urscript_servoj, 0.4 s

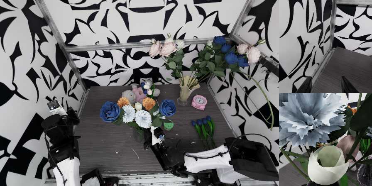R joints 79 91 35 68 51 -5, 203 49 266, 88 45 12, 46 -88 -8, 10. L joints 27 43 45 -13 0 0, 279 436 325, 88 41 -23, 43 -91 0, 41. Camera -75 68 824, 67 0 -74, -4 -100 -3
servoj([1.3821, 1.5853, 0.6126, 1.1825, 0.8883, -0.0811]) # right
rq_move(228) # right
servoj([0.4628, 0.7473, 0.7805, -0.2253, 0.0009, 0.0037]) # left
rq_move(142) # left

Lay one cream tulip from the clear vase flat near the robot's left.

servoj([1.3805, 1.5835, 0.6090, 1.1823, 0.8848, -0.0808]) # right
rq_move(255) # right
rq_move(145) # left
